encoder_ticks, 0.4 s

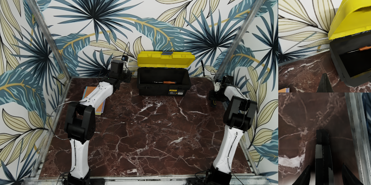R joints -21 139 110 -36 -5 -11, 533 -492 14, 42 -6 -90, -16 -99 0, 55. L joints -19 119 101 -11 0 0, 581 106 219, 82 -29 -49, -33 -94 0, 0. Camera -116 48 897, 62 -2 -78, -1 -100 1
1804,3625,3295,1641,1994,1926,55,1835,3399,3195,1926,2053,2045,0

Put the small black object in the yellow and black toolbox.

1803,3622,3284,1642,1991,1925,56,1835,3399,3195,1926,2053,2045,0
